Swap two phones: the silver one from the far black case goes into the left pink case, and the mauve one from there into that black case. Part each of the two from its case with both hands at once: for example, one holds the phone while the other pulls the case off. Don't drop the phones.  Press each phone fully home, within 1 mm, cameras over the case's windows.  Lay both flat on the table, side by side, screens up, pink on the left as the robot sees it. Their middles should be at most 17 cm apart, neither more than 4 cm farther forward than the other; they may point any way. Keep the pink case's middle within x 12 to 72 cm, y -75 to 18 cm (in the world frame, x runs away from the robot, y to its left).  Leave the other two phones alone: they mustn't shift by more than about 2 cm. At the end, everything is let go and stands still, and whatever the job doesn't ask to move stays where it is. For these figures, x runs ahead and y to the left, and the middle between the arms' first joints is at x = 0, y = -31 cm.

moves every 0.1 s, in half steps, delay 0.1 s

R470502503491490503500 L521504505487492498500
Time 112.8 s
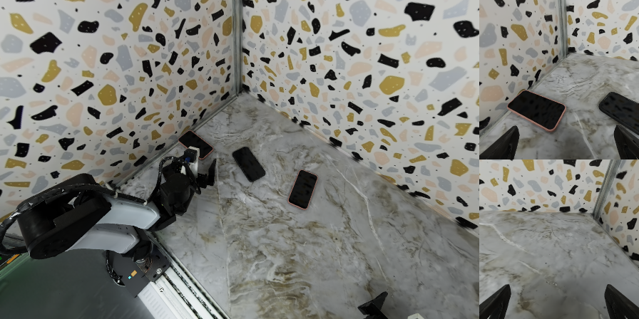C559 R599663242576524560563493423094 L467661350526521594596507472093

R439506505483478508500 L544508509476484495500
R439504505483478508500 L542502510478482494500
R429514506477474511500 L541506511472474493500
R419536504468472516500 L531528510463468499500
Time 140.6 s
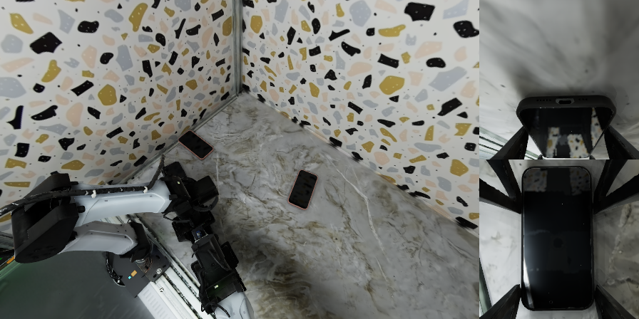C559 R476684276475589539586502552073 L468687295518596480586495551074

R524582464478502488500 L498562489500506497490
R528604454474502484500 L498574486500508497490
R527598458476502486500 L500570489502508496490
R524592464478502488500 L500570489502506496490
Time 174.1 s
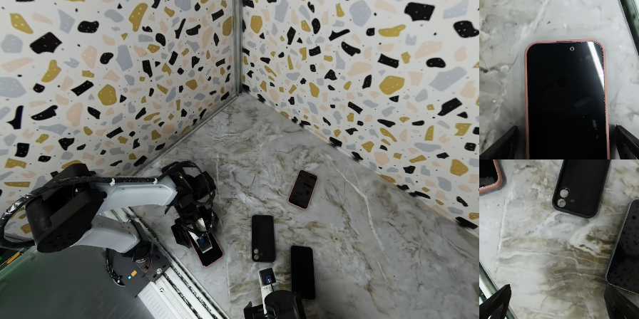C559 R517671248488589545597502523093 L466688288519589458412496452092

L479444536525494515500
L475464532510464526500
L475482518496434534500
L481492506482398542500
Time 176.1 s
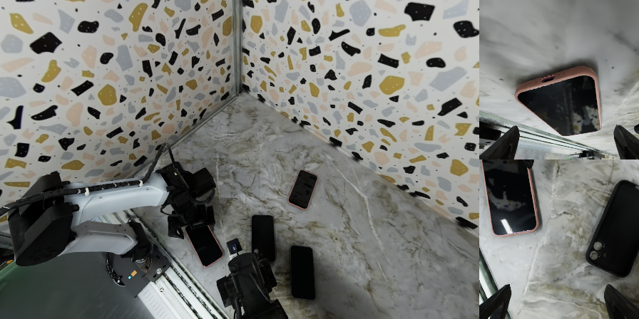C559 R499671265482589542593501537093 L467681293520593469595489529092

R493506507 L503502509509458513500
R493506504 L501508510512462513500
R493506504 L498516507510472510500
R493504504 L497520508508480509500
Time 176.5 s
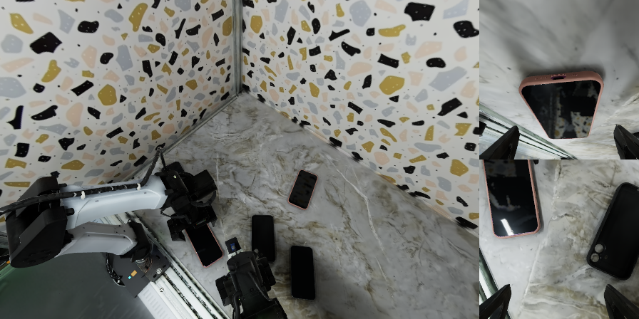C559 R499671265482589542592501538093 L468682294520595475589494546092

R494500505 L498520507507486504500
R496500504 L498516507506490503500
R497498503 L500518506503494503500
L500518506503494503500
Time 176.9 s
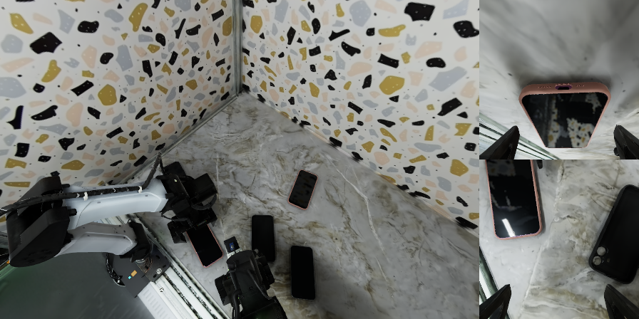C559 R498671266480589542592502539093 L467684294519596478586494550092

L498518504
L498512504
L498508504
L498504504
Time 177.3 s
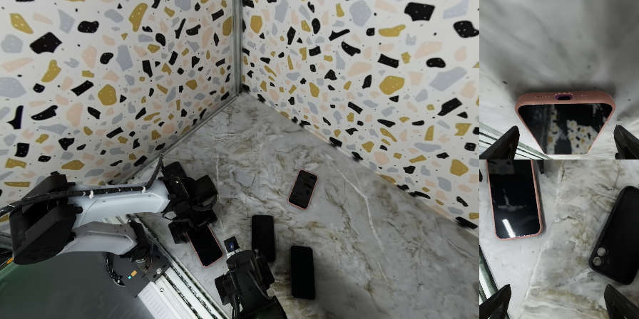C559 R498671266480589542592502539093 L468687294519596478586494551092

L497504503
L497504503
L496504501
L496502501
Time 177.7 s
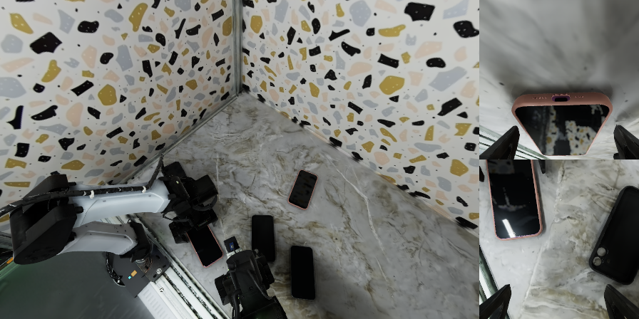C559 R498671266480589542592502539093 L468687295520596479586494551092

hold
hold
hold
hold
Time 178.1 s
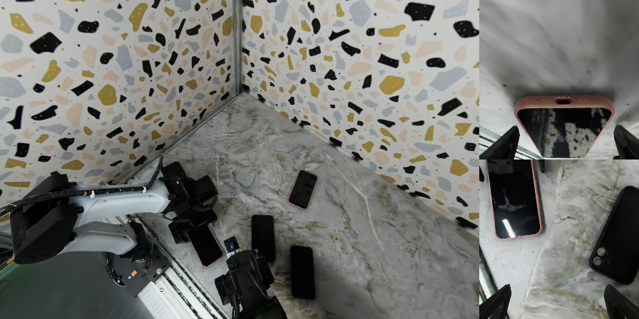C559 R498671266480589542592502539093 L467687295519596480585494553092

hold
L500500500500502500468
L499500499500502500468
L500500500500502500483
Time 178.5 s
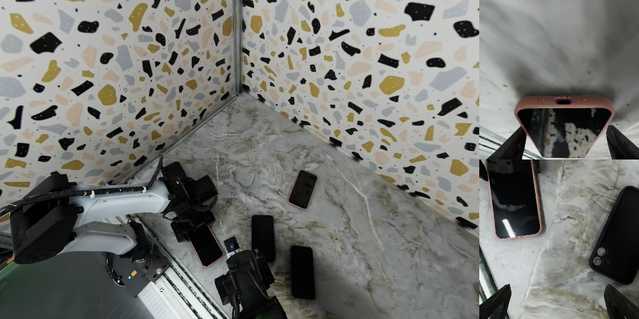C559 R498671266480589542592502539093 L467687295519596480585495553076

L500500500499502499487
L500500500499502499488
L500500500500500500488
R481510512500496500480 L501510499500502500490
R462518524500492500480 L501522499
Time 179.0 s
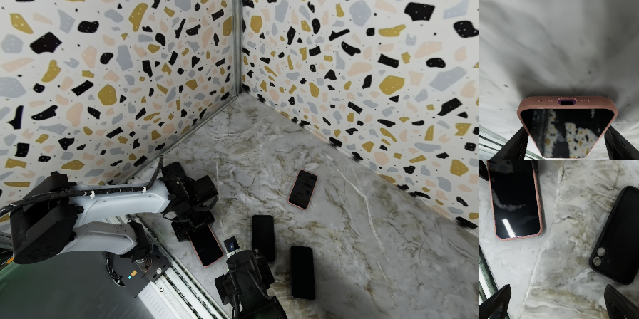C559 R498671266480589542592502539088 L467687295518596480585495553074

R445526535500488500489 L502536496501504499490
R438524539503488500500 L497550491
R438520542504488502500 L499556490
R441518542504488502500 L502560490502506496490
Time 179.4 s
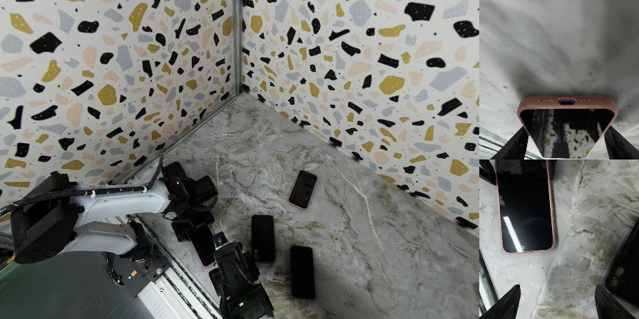C559 R490676270479590539589502545074 L467687295519596480585495553074

R461512531504492502500 L502560490502506496490
R467512526504492502500 L502558490502506496490
R468510522503490503500 L503558492502506496490
R464512523503490503500 L503558492502506496490
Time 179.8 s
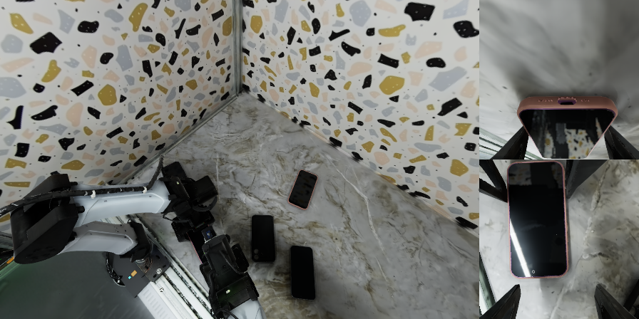C559 R483679275477589539588502548074 L467688295519596480585495553074

R467510520501490501500 L503558492502506496490
R474512508501494501500 L503550494502506496490
R480510502 L503544494
R486510497 L503542494
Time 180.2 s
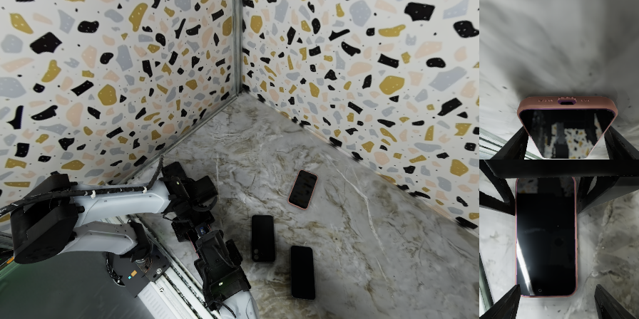C559 R479680277475589538586502551074 L467688295519596480585495553074

R492510497 L504538496501504499490
R494512497 L503532497
R497514497 L503530497
R496516496 L503526497
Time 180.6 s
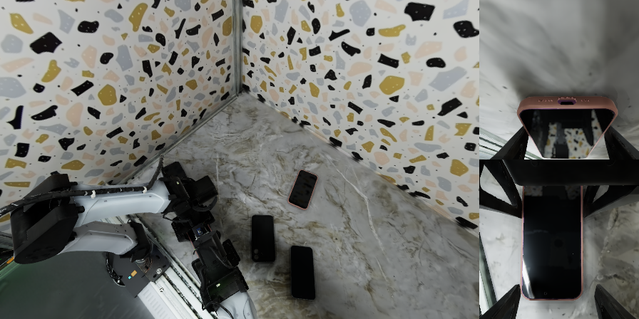C559 R477680277474588539585502552074 L467688295519596480585495553074

R497518494 L502524496
R497516494 L500524497
R502514496 L500524497
R503514494 L502524496
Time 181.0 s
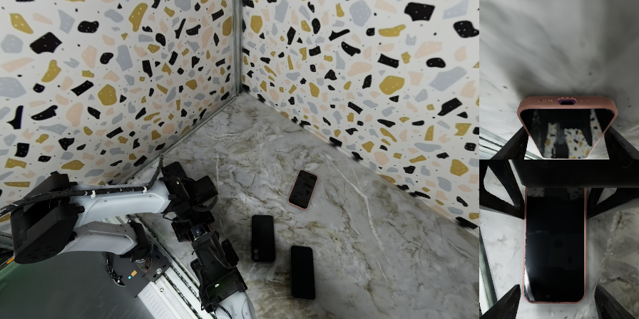C559 R476681277474588539585502553074 L467687295518596480585495553074

R503514494 L502524496
R503514494 L500524497
R504514493 L500524497
R504512493 L502524496
R504510493 L502524496
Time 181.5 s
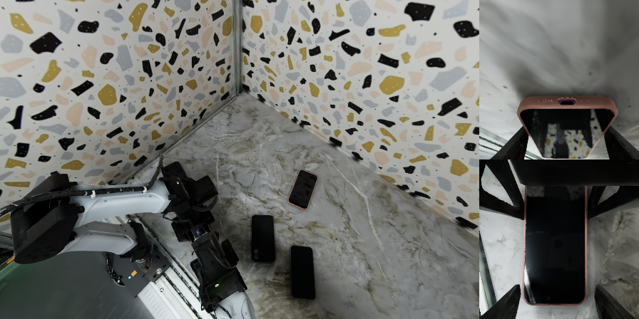C559 R476682277474588539585502552073 L467687295518596480585495553074

R503504497 L500524497
L500524497
L502524496
L502524496
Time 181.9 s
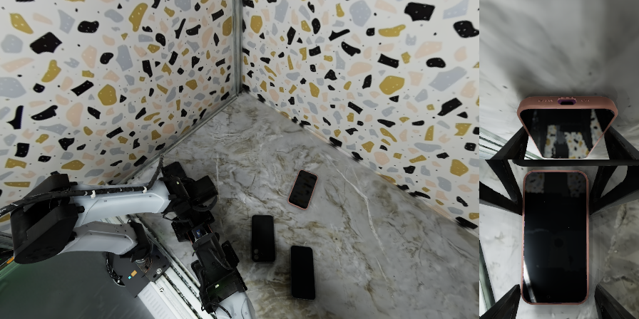C559 R476683277474589538585502552073 L467687295518596480585495553074

L500524497
R500502500 L500524497
R499504499 L502524496
R497506497 L502524496
R496506498 L500524497
R496504498 L500524497
L502524496
L502524496
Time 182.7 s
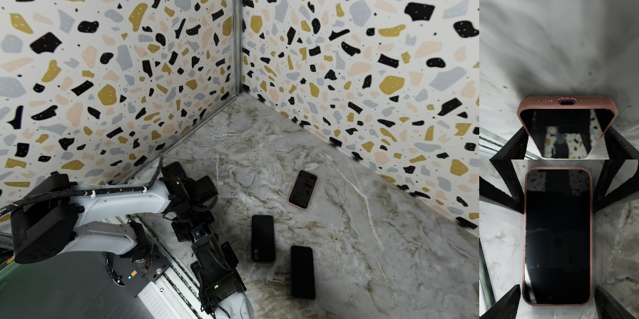C559 R476683276474589538585503552073 L467687295518596480585495553074

L502524496
L500524497
L502524496
L502524496
L502524496
L500524497
L502524496
L502524496
L502524496
L502524496
R500504500 L500524497
R500508500 L500524497
R501512499500500497500 L502524496
R503514497 L502524496
R509536486493500493500 L500536494
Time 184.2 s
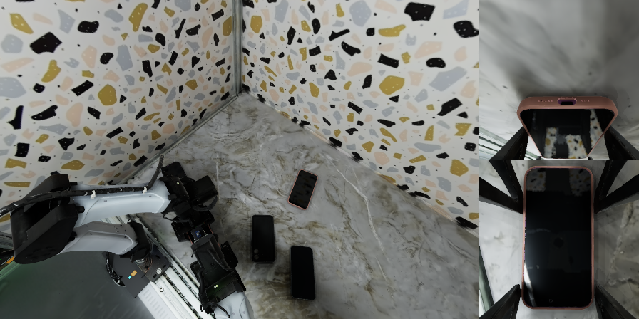C559 R476684276474589538585502552073 L467687295518596480585495553074

R518558475488500490500 L499546493
R524580464481500485500 L499558490500506497490
R530602456475500482500 L500570489502506496490
R527596458477500484500 L500568489502506496490
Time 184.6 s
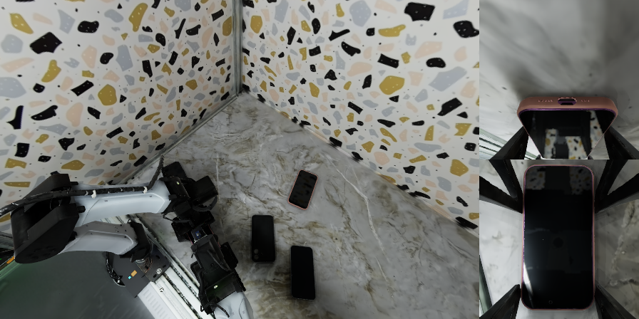C559 R476685276474589538585502552074 L467688295518596480585495553074

R524590464481500485500 L500568489502506496490
R522586468482500487493 L500570489502506496490
R521584472483500488493 L500570489502506496490
R516580477485500490490 L500570489502506496490
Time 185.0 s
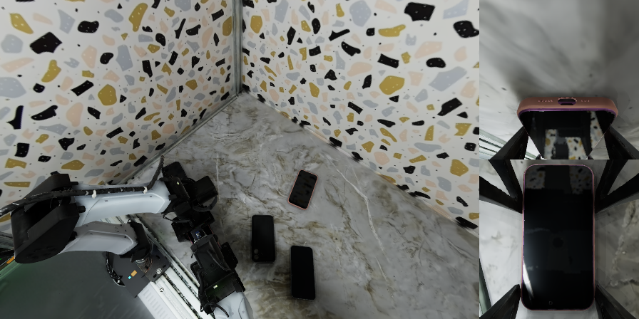C559 R476685276475589539585502552073 L467688295519596480585495553074

R515576481488500490491 L500572489502508496490
R512572483489500491490 L500570489502506496490
R510570488490500493490 L500570489502506496490
R513572485489500491490 L500568489502506496490
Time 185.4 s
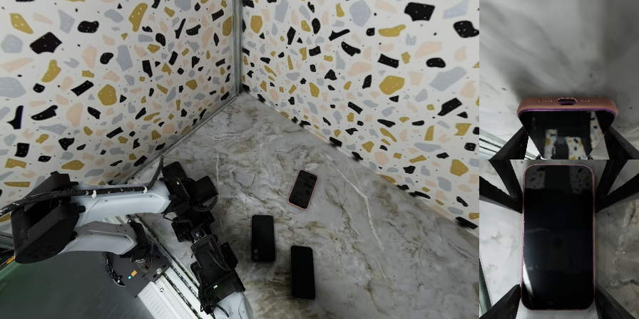C559 R476685276475589539585502552073 L467688295519596480585495553074

R515576481488500490490 L500568489503506497490
R512562483489500491490 L500570489503506497490
R510550488490498493490 L500570489502506496490
R510548488492498494490 L500570489502506496490
R507536490495498494490 L502558490502506496490
R504522493496500496490 L503546494
R504522493 L503540494501504499490
R506522495 L504536496
R506522495 L503530497
R506522495 L504524499
R506522495 L503524497
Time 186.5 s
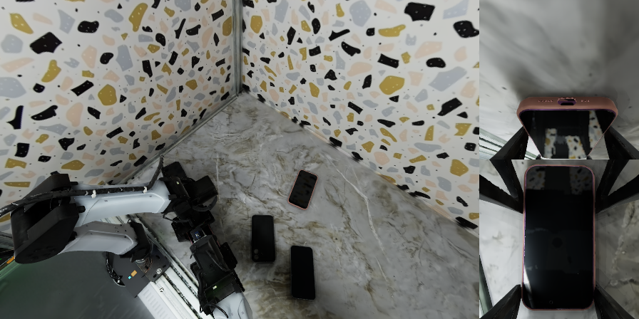C559 R475685276475589539585501552071 L467688295519596480585495553074

R506522495 L500526494
R506522495 L502526496
R506522495 L500526494
R506522495 L500526494
R506522495 L500528494
R512522495494500497500 L500528494
R512522495494500497500 L500528494
R512522495494500497500 L500528494
R512522495494500497500 L500528494
R512522495494500497500 L500528494
R512522495494500497500 L500528494
R512522495494500497500 L500528494
R512522495494500497500 L500528494
R511504498 L500526494
R510490499497500500500 L502526496
R508480500 L500524497
R508478500 L500524497
R508470500 L500524497
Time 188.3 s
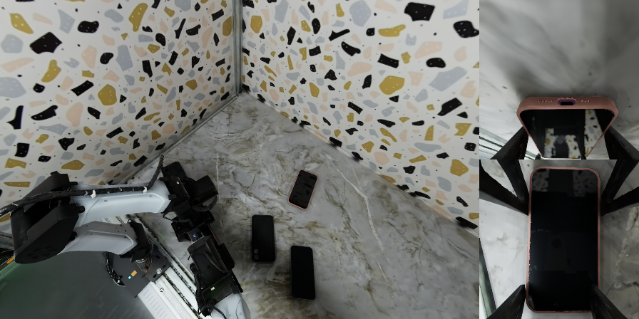C559 R474685276475588539585501553063 L467687295519596480585495552074

R508462500 L502524496
R508460500 L502524496
R513460505 L499524496
R515462510 L500524497
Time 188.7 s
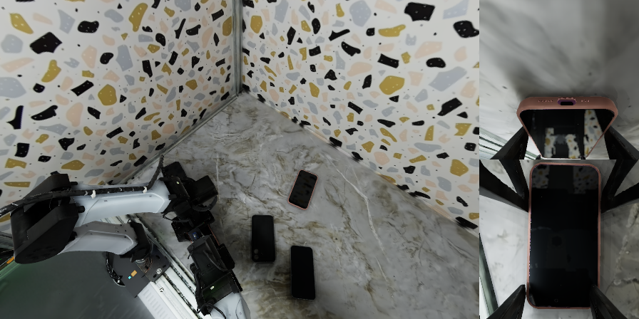C559 R475684275475589537585501553063 L467687295519596480585495552074

R521462513 L500524497
R523462516 L502524496
R521460516506500500530 L502524496
R518462516506500500530 L500524497
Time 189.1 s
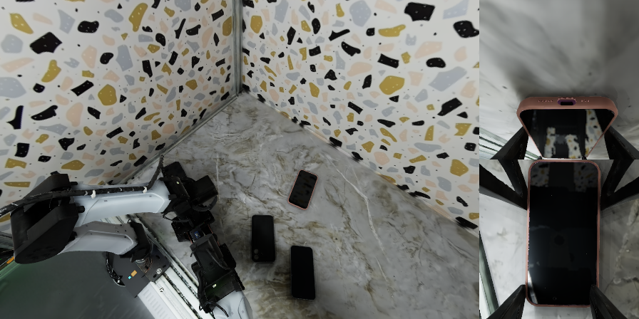C559 R475684275474590536585504553069 L467687295519596480585495553074

R514464515507500499517 L500524497
R509462513507500502500 L500524497
R504462513507498502500 L500524497
R502462511507498502500 L500524494
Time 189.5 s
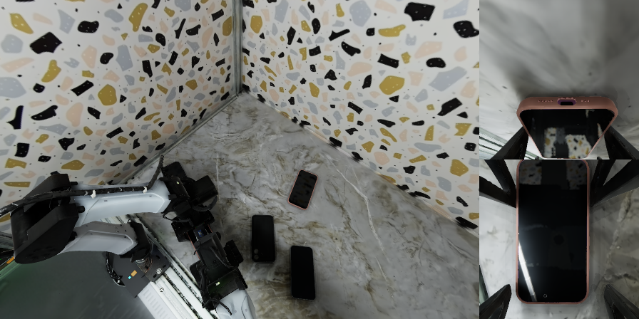C559 R478684276476590536585503552092 L467687295519596480585495553074

R500462511507498502500 L500524497
R497464511508498503500 L500524497
R497476508506500503500 L500524497
R498494504 L502524496
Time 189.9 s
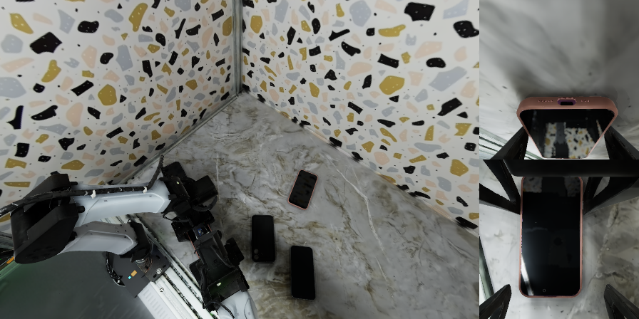C559 R478680277475589538585502553092 L467687295519596480585495553074

R500504500 L502524496
R500506500 L500524497
R500506500 L499524496
R500506500 L502524496
R500506500 L502524496
R500506500 L500524497
R500506500 L500524497
R500506500 L502524496
R500504500 L502524496
R500504500 L500524497
R500504500499500499480 L502524496
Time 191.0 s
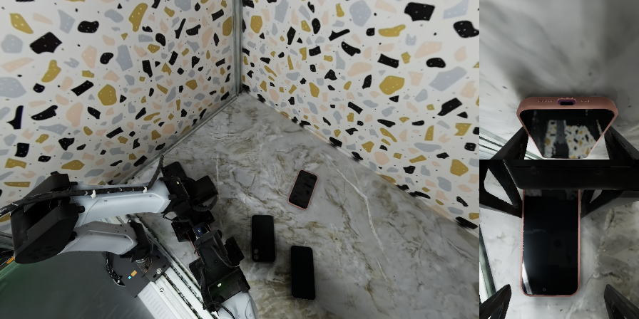C559 R478679277474589539585502553092 L467687295519596480585495553074

R500504500499500499480 L500524497
R500506500499500499489 L500524497
R500506497 L500524497
R502506496 L500524497
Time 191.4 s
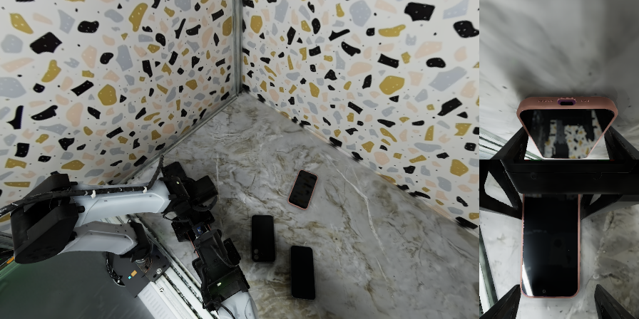C559 R478679278474589539585502553073 L467687295519596480585495553074

R500502497 L502524496
R497508497 L500524494
R496514496 L500524497
R493520496 L500524497
R490520495 L500524497
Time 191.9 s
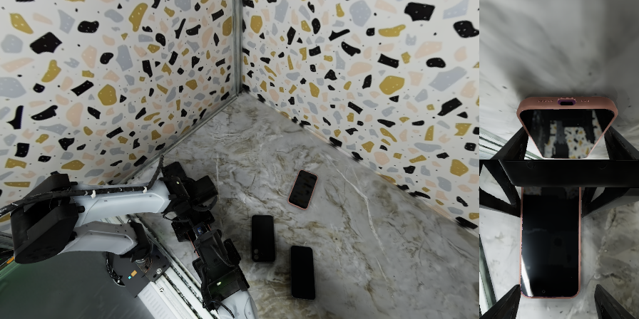C559 R478680277475589538585502553073 L467687295519596480585495552074

R492518494 L499524496
R492514494 L502524496
R493514493 L502524496
R492518488 L500524497
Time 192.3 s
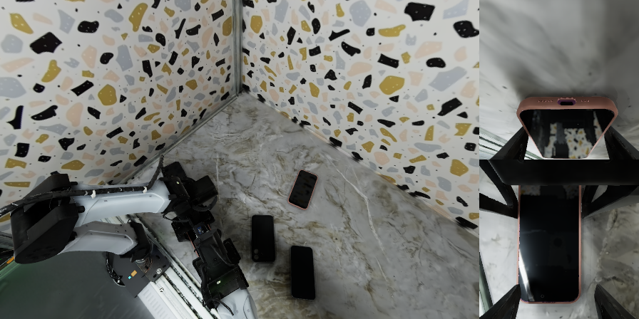C559 R477681278475589538585502552073 L467687295519596480585495552074

R492520488 L500524497
R493518487 L502524496
R496516487 L502524496
R498514489 L500524497
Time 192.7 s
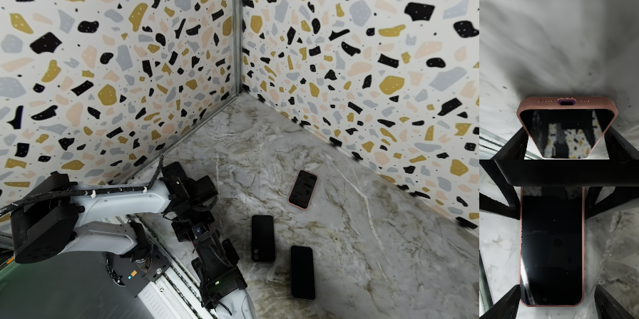C559 R477682278475589539585502552073 L467687295519596480585495552074

R498514489 L500524497
R498514489 L500524497
R499512490 L502524496
R499506496 L502524496
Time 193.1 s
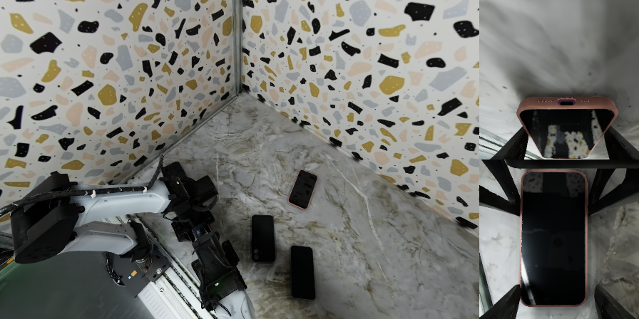C559 R477683277475589538585502552073 L467687295519596480585495552074

L500524497
L500524497
L502524496
L500524497
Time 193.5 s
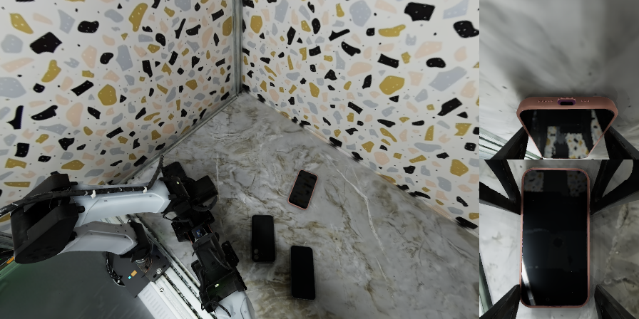C559 R476683277474589538585502552073 L467687295519596480585495552074

L500524497
L499524496
L502524496
R499500499 L502524496
R497500497 L500524497
R497500497 L500524497
L502524496
L502524496
L500524497
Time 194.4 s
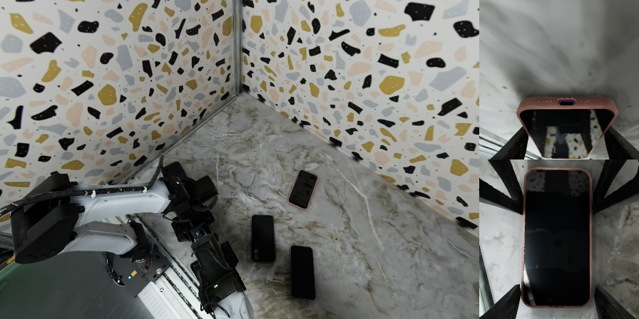C559 R476684276474589538585502552073 L467687295519596480585495552074

L500524497
L500524494
L500524497
L500524497
L500524497
L500524494
L500524494
L500524497
L500524497
L500524497
R499500499 L500524497
L500524497
L502524496
L499524496
L500524497
L502524496
L500524497
L500524497
L500524497
L502524496
L502524496
L500524497
L500524497
L499524496
L500524494
R500506500 L500524497
R500514500 L500524497
R500516500 L500524497
R500518500499500499500 L500524494
R507540490492500497500 L500534494
R513564479485500492500 L499546493
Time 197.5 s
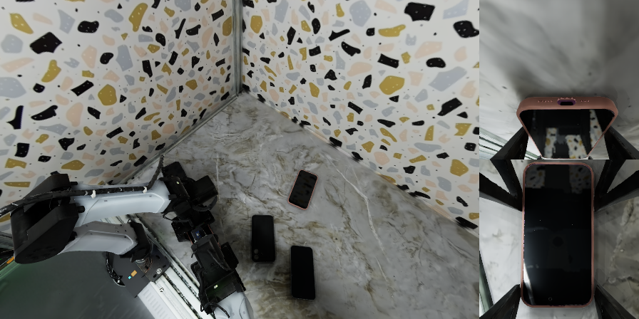C559 R476684276475589538585502552073 L467688295519596480585495552074

R521586470481500488500 L499558490
R528608460475500485500 L499570487501506499490
R524602464476500486500 L500568489502506496490
R522598468481500488500 L500568489502506496490
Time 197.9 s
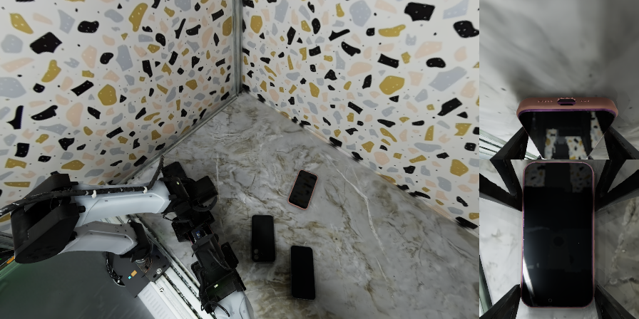C559 R476685276474589537585503552073 L467688295519596480585494552074

R519592474483500488493 L500568489502506496490
R516590477485500490493 L500570489503506497490
R515586481485500490491 L500570489503506497490
R513584482488498490490 L500572489503506497490
